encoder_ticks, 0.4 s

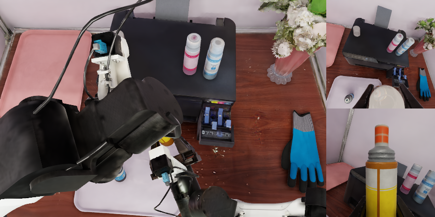R joints 74 89 28 80 48 -35, 233 -1 257, 91 36 20, 28 -89 35, 36. L joints -68 94 129 -85 -42 -58, 237 38 420, 79 -19 -58, -3 -96 27, 36. Camera -4 1 830, 46 -1 -89, -1 -100 0
2884,3059,2362,2953,2599,1648,36,1275,3121,3517,1082,1570,1388,36

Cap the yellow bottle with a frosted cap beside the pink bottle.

2879,3044,2384,2971,2575,1652,20,1275,3121,3517,1082,1570,1388,20
